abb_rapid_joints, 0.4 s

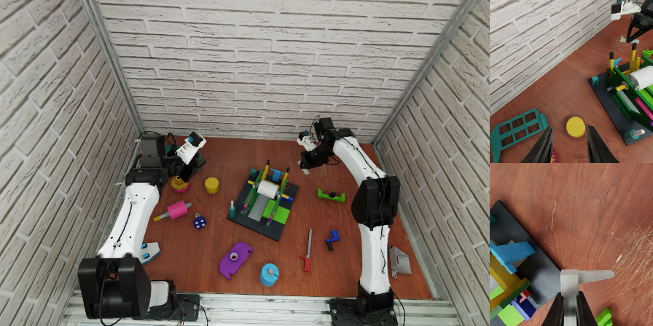R joints 11 133 124 -65 -13 -11, 503 -164 111, 21 28 -94, 42 -89 -17, 14. L joints 3 77 67 -27 35 35, 389 229 274, 68 -54 -50, -68 -71 -17, 33. Camera -111 93 905, 61 -2 -79, 2 -100 4
T_ROB_R: MoveAbsJ [11.3,133.0,124.4,-64.6,-13.5,-10.6], vmax, fine, tool0;
T_ROB_R: g_MoveTo 14.0;
T_ROB_L: MoveAbsJ [3.4,77.4,66.9,-26.6,35.0,35.2], vmax, fine, tool0;
T_ROB_L: g_MoveTo 33.3;

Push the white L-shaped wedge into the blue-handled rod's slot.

T_ROB_R: MoveAbsJ [10.7,129.9,123.9,-64.9,-21.7,2.3], vmax, fine, tool0;
T_ROB_R: g_MoveTo 0.0;
T_ROB_L: MoveAbsJ [-0.8,84.6,64.0,-3.6,39.3,36.2], vmax, fine, tool0;
T_ROB_L: g_MoveTo 32.9;
